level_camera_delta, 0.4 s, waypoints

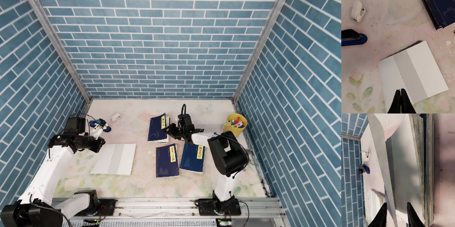R -16 805 528, -69 58 44, 63 78 -5, 29. L -341 714 397, 22 85 47, 91 0 -42, 0. Camera 887, 1 77 64, 100 -1 0

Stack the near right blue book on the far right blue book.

R550470480501496501501 L500500500500500500500
